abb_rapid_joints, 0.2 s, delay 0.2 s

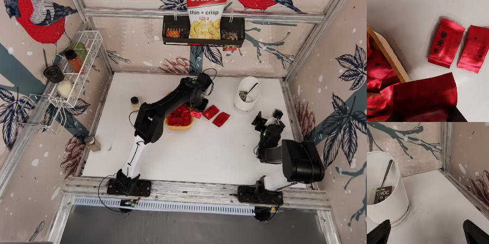R joints -1 87 12 65 15 7, 362 -359 133, 94 -28 -17, -30 -95 -8, 85. L joints -37 130 121 -64 1 -13, 404 -7 116, 22 -18 -96, -42 -90 7, 42. Camera -188 40 974, 51 3 -86, 6 -100 0
T_ROB_R: MoveAbsJ [-1.3,86.5,12.3,64.7,15.1,6.6], vmax, fine, tool0;
T_ROB_R: g_MoveTo 85.0;
T_ROB_L: MoveAbsJ [-37.0,130.3,120.8,-64.1,1.3,-12.7], vmax, fine, tool0;
T_ROB_L: g_MoveTo 42.3;

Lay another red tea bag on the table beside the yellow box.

T_ROB_L: MoveAbsJ [-44.5,132.2,123.6,-70.2,1.1,-5.4], vmax, fine, tool0;
T_ROB_L: g_MoveTo 40.1;
